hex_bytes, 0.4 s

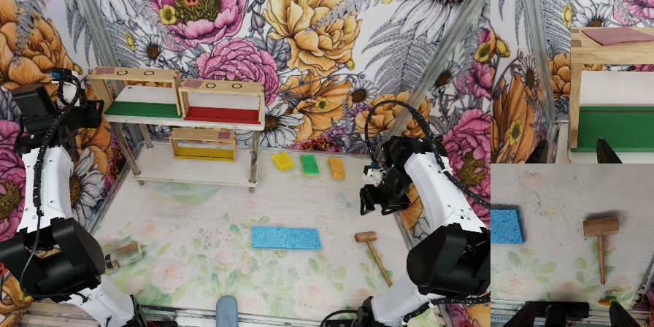R 402 594 389, 0 100 -2, 100 0 2, 62. L -417 384 592, 3 19 98, 100 0 -3, 41. Camera 790, 3 72 69, 100 -4 0

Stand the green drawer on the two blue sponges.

80080080080080080056B80B8299567DC7EF803937
